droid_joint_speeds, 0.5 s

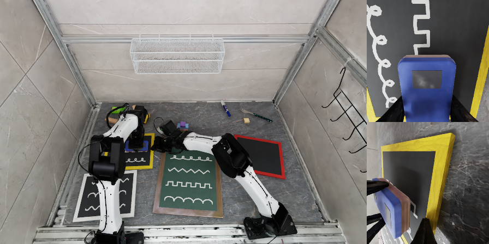R joints 42 143 106 -9 -23 52, 418 164 20, 20 72 -67, 8 -69 -72, 0. L joints -12 126 100 -63 -9 -98, 428 241 50, 5 15 -99, 100 -6 4, 54. Camera -111 69 898, 62 -7 -78, -11 -99 1

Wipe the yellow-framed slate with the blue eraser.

[0.00, 0.00, 0.00, 0.00, 0.00, 0.00, 1.00, -0.01, 0.10, 0.02, -0.01, -0.01, -0.02, 0.58]
